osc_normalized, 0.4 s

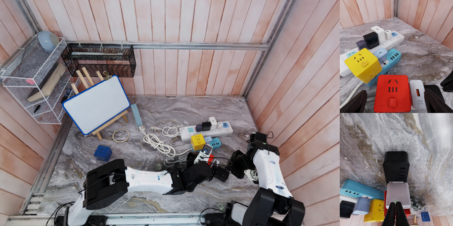R 201 -320 101, 20 31 -93, -83 55 1, 0. L 237 -224 123, 73 -54 -42, -58 -81 4, 80. Camera -115 -43 872, 64 -2 -77, -2 -100 1

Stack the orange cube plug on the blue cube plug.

[0.028, 0.001, -0.045, -0.003, -0.027, -0.002, 1.00, 0.050, -0.030, -0.060, -0.017, -0.002, -0.019, -0.83]
